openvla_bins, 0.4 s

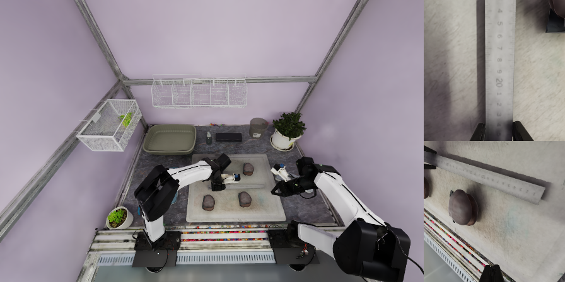R 302 250 672, -55 51 67, 81 12 57, 0. L 52 252 769, 28 61 74, 6 76 -65, 24. Camera 795, -1 -63 -77

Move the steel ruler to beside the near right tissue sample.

128 128 128 128 128 128 0 128 140 138 128 128 128 27
